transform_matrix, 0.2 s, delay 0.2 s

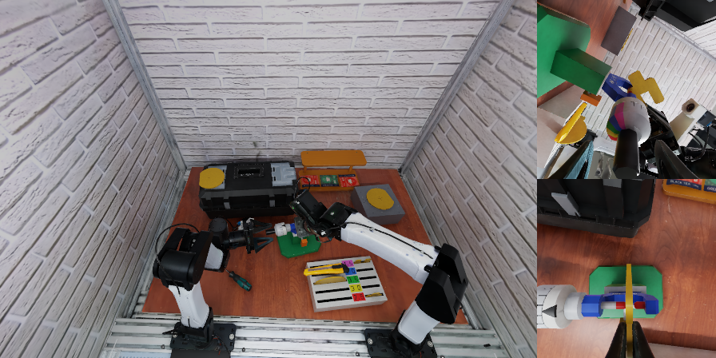R 321 -24 176, 49 11 -86, 25 -97 2, 4. L 305 106 136, 25 -97 -4, 47 8 88, 54. Camera -91 82 894, 65 3 -76, 3 -100 -2
right matrix: 0.833 0.251 0.493 0.321 0.225 -0.968 0.112 -0.024 0.505 0.018 -0.863 0.176; gripper: 0.004
left matrix: 0.847 0.468 0.254 0.305 0.244 0.082 -0.966 0.106 -0.473 0.880 -0.045 0.136; gripper: 0.054

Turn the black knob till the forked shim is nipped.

right matrix: 0.844 0.251 0.475 0.318 0.231 -0.968 0.101 -0.029 0.485 0.024 -0.874 0.168; gripper: 0.000
left matrix: 0.850 0.457 0.260 0.306 0.250 0.084 -0.965 0.106 -0.463 0.885 -0.042 0.137; gripper: 0.055
